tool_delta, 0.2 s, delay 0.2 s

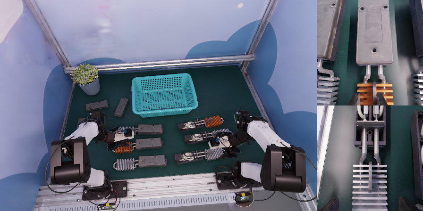R 260 876 343, -52 85 -9, -17 -1 98, 74. L -187 879 388, 64 77 8, 6 5 -100, 23. Camera 936, -2 82 57, 100 3 0

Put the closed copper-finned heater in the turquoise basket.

R500500500500500500501 L495508506497500498499
